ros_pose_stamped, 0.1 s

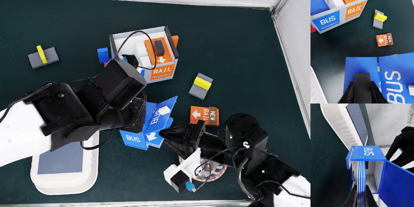R 192 -82 142, 39 86 -34, 34 22 92, 9. L 239 -14 175, 38 -44 -81, -33 -89 32, 22. Camera 1 2 714, 43 -10 -90, -5 -99 9
right_pose: {position: {x: 0.1921, y: -0.0817, z: 0.1423}, orientation: {x: 0.259, y: 0.777, z: 0.571, w: 0.058}}
right_gripper: {position: 0.0094}
left_pose: {position: {x: 0.2393, y: -0.0144, z: 0.1750}, orientation: {x: 0.944, y: -0.126, z: 0.229, w: 0.203}}
left_gripper: {position: 0.0219}

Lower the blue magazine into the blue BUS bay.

right_pose: {position: {x: 0.1954, y: -0.0705, z: 0.1311}, orientation: {x: 0.238, y: 0.785, z: 0.571, w: 0.042}}
right_gripper: {position: 0.0000}
left_pose: {position: {x: 0.2386, y: -0.0164, z: 0.1770}, orientation: {x: 0.942, y: -0.126, z: 0.229, w: 0.209}}
left_gripper: {position: 0.0000}
